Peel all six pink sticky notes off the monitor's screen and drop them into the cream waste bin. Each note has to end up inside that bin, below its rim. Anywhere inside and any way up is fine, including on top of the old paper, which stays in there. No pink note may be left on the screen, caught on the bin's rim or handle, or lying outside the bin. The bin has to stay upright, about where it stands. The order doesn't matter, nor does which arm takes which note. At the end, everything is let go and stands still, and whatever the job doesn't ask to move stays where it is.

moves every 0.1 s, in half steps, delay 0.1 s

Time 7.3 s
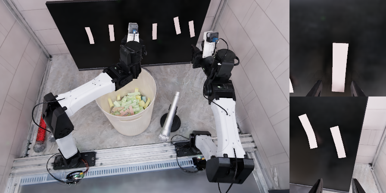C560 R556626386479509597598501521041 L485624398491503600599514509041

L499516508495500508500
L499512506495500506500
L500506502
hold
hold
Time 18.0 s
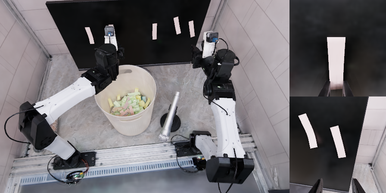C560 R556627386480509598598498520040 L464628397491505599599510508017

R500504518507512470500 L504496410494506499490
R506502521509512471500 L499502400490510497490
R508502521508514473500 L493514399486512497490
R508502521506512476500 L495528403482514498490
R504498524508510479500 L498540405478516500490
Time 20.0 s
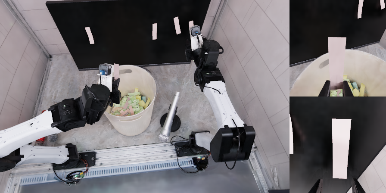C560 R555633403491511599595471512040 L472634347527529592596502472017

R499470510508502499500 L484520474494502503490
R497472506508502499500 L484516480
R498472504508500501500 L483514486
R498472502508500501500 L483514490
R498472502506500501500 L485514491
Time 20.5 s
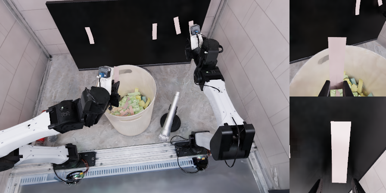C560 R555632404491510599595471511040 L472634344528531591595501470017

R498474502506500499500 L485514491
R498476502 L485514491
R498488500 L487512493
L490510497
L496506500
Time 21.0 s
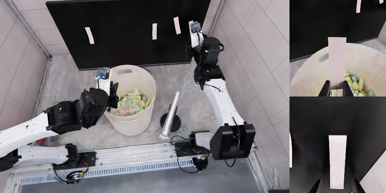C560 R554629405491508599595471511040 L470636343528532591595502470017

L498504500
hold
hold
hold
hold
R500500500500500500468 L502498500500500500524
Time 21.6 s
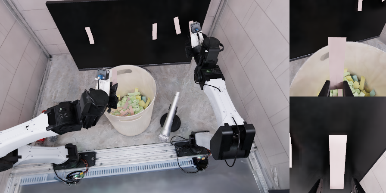C560 R554629405491508599595470510040 L470636343527532591596502471017

R500500500500500500468 L502498500500500500524
R500500500500500500484 L502500500500500500519
R500500500500500500493
R500500500500500500493
R500500500500500500493
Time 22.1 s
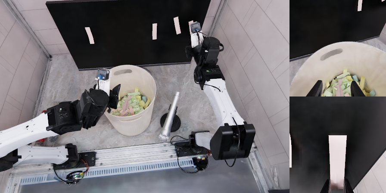C560 R554629405491508599595470510016 L470636343527532591596502470040

hold
R502496476 L484494525504492498500
R504494454 L465488549510486497500
R492494429498498502490 L454484568514480495500
R478500414494496503490 L451478574518482496500
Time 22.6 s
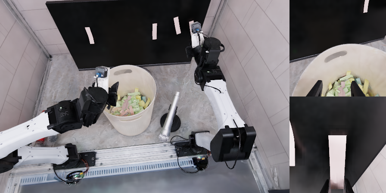C560 R554625400491505600595470510017 L465637349519530593598503479040

R455524420486492505490 L462470563519488494500
R444548435477492506490 L471468556519492494500
R440566448471494505490 L476468548517494493500
R442570453469496507490 L476470548517494493500
R446564449471498507490 L475474550516494495500
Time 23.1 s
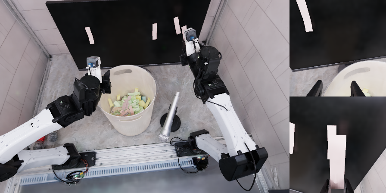C560 R542622386482505598594472519017 L457634360509523597600502490040

R450556447473498508490 L477478550516494495500
R451550445475498508490 L479480552514494497500
R452546448477500506490 L481480553514494497500
R452540448479500506490 L479480554514494497500
R454532448479502506490 L479480554516494497500
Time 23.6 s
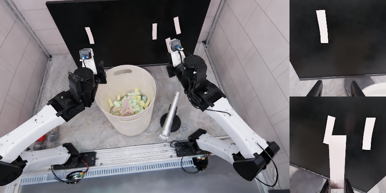C560 R526628375472516595592478531017 L449632370499516599600500501040

R456524448481502508490 L479480554516494497500
R454522450483502509490 L481480555514494497500
R456526452483504509490 L485480553512496499500
R454528454481504506490 L489480551512498499500
R452528456481502506490 L492472549514500497500
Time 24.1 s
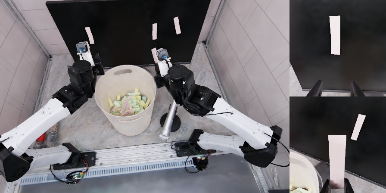C560 R511629363463521590590485540017 L443632380490511599600500510040

R454526454483502507490 L494466548514502497500
R454526454483502507490 L498462546514504497500
R460522456485502507490 L500460544512506497500
R476516472488506505490 L503460532512506497500
R484516478490506505490 L505464529510508497500
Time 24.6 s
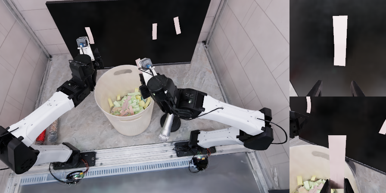C560 R496633351456528585588492548017 L441632389488509599599499512040

R488516481490506503490 L506468527510508499500
R484516480492502503490 L504468526510506499500
R485516483492502501490 L504472524508506499500
R491516487494504499490 L506470523508506499500
R495512490494504499490 L504468518508506499500
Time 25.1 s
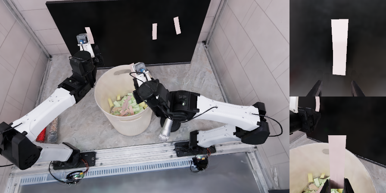C560 R490634347454530584587497549017 L441632392489509599599499511040

R497512492494504499490 L504470518508506499500
R499512492496504500490 L503472516508504499500
R497512492496502500490 L502474518508504499500
R497514492 L503474516508504499500
R500512496 L503472514508504499500
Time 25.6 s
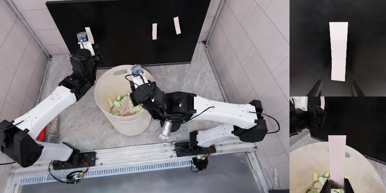C560 R488634345453531583587499550017 L441632394489509599599499511040

R504510500 L503470510510506499500
R510508503496504498490 L503470510510506499500
R510508503498504498490 L503472510508504499500
R510508503498504498490 L503474508508504499500
R510510503498504496490 L503476506508504499500
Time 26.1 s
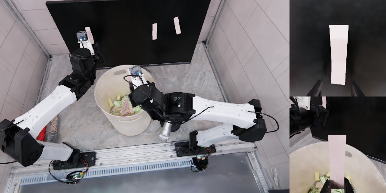C560 R487634344452531582586499550017 L441630395490508599599498511040

R510510503498504496490 L502484504506504501500
R508508503 L502492502
R506506503 L502496500
R504504502
hold
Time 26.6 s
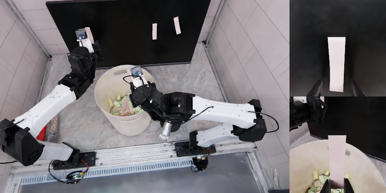C560 R488635345454532583587498549017 L441628395491505600600498509040

hold
hold
R500502500500500500523 L500502500498498500469
R500502500500500500523 L500502500498498500469
R500502500500500500518 L500502500498498500483
L500504500498500500494
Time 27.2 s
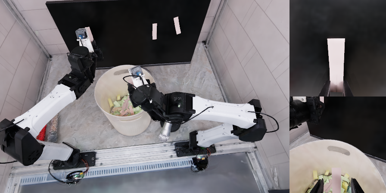C560 R488635345454532583587498549038 L441628395491505600600498509017

L500504500498500500494
L500504500498500500493
R522496520504504498500 L501502486
R545490540509510495500 L502500472
R561482556512514495500 L501498462
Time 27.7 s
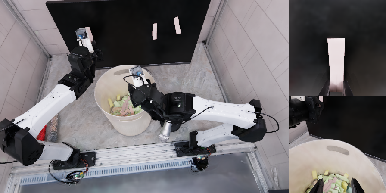C560 R490636346456532584588497547039 L441628395491505599600498509017

R546476542512508497500 L500496460
R542476542512504495500 L500500456
R542478544513504491500 L500512454496500500490
R551480555515506491500 L504520452494502501490
R535480539513500493500 L502522460494502501490
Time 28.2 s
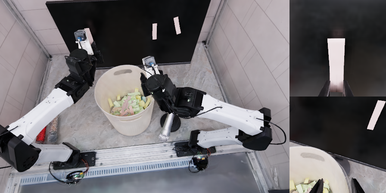C560 R503633357468528591593491536039 L443625389493504600600497507017

R533478539515498493500 L508522451492504503490
R534474543515498493500 L517528441488508503490
R545474554517502491500 L528532430486512505490
R530474541515500493500 L517530441486508503490
R527472539517498493500 L517536443486508505490
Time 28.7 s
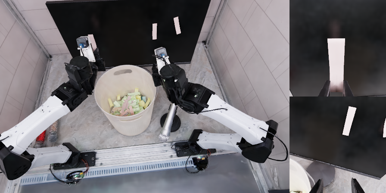C560 R517631369479522595596484524039 L449625378501507600600498499017

R530472545517498493500 L519542441484510505490
R545470554519502492500 L528544432481514506490
R532470543516498495500 L519540445486510505490
R526468541516496495500 L515538445486508505490
R528466545519496494500 L517542443483508507490
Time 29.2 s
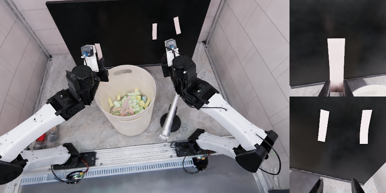C560 R527629377487518598596479517039 L455627368509513599600499491017

R541466556519500492500 L526544434481512506490
R526472546517498493500 L515536447485508507490
R511476553515494493500 L513532443486508505490
R505476559515492493500 L518528437486508505490
R508476565515494493500 L522524432488510503490
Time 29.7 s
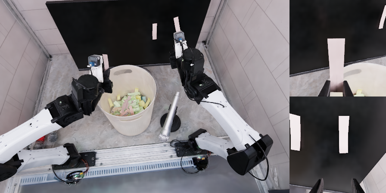C560 R537626387494512599596474509039 L462632357518522596598502481017

R502472548514494495500 L508514451492504501490
R489462537516490499500 L497510462492500501490
R483456531516488501500 L495508467492500501490
R485456533514490501500 L499506466494502499490
R487458531514492501500 L501510470494502501490
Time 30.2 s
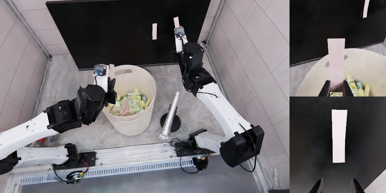C560 R539628397495511599596472508039 L468634346526528592596502472017

R486460525512492501500 L498512476
R488460519512492501500 L496508480496500502490
R490460519512492501500 L495506484
R490460517512494501500 L495508484496500502490
R490464519512494501500 L497508484
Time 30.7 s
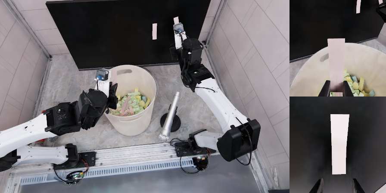C560 R538628401495511599596472508039 L470635342529531591595502469017

R488464517512494499500 L497506488
R491464511512494499500 L495506491
R491462507512494501500 L490506497
R491462505512494501500 L490506499
R491462505512494501500 L490504499
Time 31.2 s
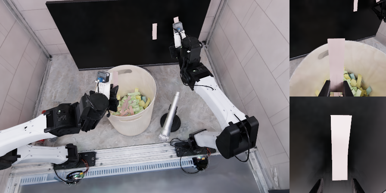C560 R538628403495511599596472508039 L471636340530532590595502468017

R491464505510494501500 L490504499
R494470503508494501500 L492504499
R496482502506496501500 L494502499
R498496502 L496502500
hold
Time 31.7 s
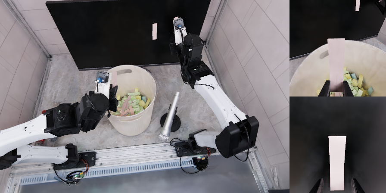C560 R537623403492505600596472509039 L470636340528532591595502470017

R500506500
R500508500
R500508500
R502506500
R500508500
R500506500
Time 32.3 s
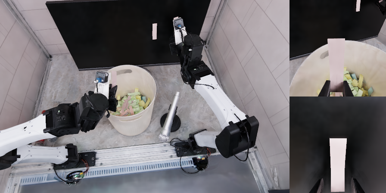C560 R537622403492505600596472509039 L470636340528532591595502470017

R500506500 L500504500
R500506500 L500504500
R500506500498500498469 L500504500498502500525
R500506500498500498469 L500504500498502500525
R500506500498500498484 L502502500500502500518
R500506500498500500493 L502504498
R500506500498500500493 L504502500
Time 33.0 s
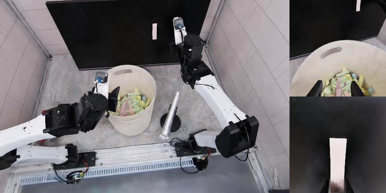C560 R537622403492505600596472509016 L469636340528532591595502470040

R500506500498500500493
R502502478 L490490503502498498500
R502500454 L477482508504496498500
R494500431496496500490 L465476511506492499500
R485490416496496502490 L459476514506490499500
